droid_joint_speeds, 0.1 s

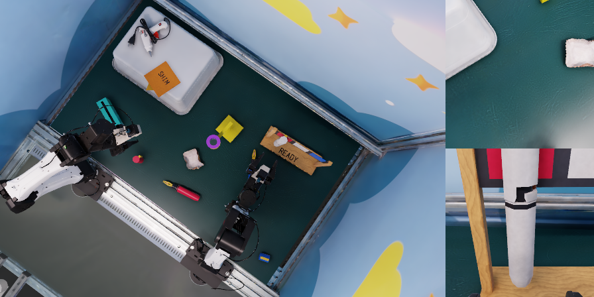R joints 8 122 34 87 2 -1, 464 -258 104, 100 7 -2, 7 -100 0, 56. L joints -18 56 59 -55 10 12, 233 194 225, 51 -35 -78, -57 -82 0, 39. Camera 313 -144 1471, 6 4 -100, 58 -81 0

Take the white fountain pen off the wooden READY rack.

[0.00, 0.00, 0.00, -0.01, 0.00, 0.00, 0.39, 0.00, 0.00, 0.00, 0.00, 0.00, 0.00, 0.57]
